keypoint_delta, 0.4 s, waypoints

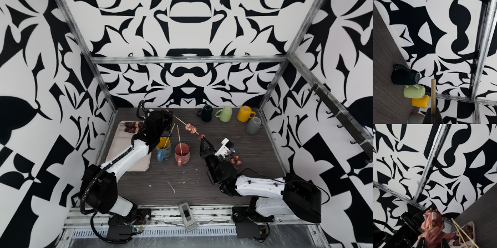R 88 627 403, -31 -18 93, 38 88 29, 17. L -76 629 571, 32 26 91, 17 -96 21, 3. Camera 909, 1 78 62, 100 -1 0

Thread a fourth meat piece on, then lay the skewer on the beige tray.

R500499500500502501497494499 L500500500500505499501496501
